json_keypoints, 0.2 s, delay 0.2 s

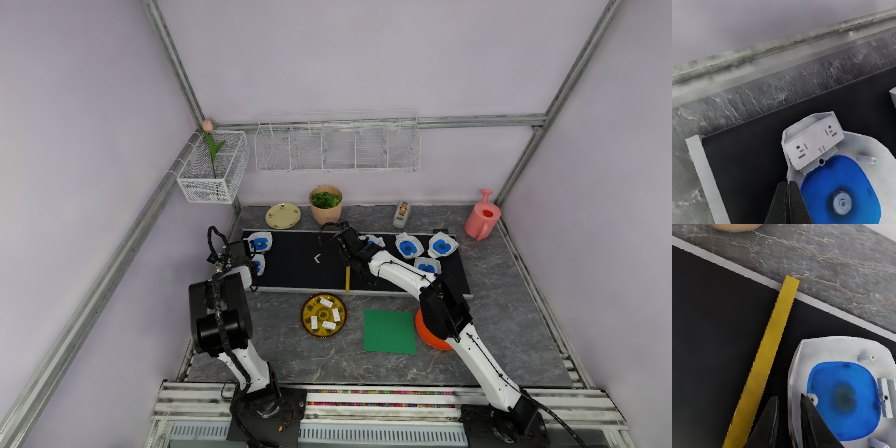R 497 93 48, 71 5 -70, 33 -91 26, 16. L 361 495 49, 41 47 -78, 90 -36 25, 2. Camera -100 89 894, 64 8 -76, 9 -100 -3
{"right": {"points": [411.7, 86.9, 131.7, 491.2, 109.4, 42.9, 502.8, 77.2, 52.3]}, "left": {"points": [312.4, 437.8, 142.3, 371.4, 490.6, 51.3, 351.1, 498.7, 45.7]}}

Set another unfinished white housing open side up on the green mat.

{"right": {"points": [414.4, 85.9, 126.5, 493.7, 108.1, 37.5, 505.1, 76.4, 46.6]}, "left": {"points": [310.6, 436.9, 139.5, 367.7, 488.6, 47.0, 349.8, 495.9, 42.1]}}
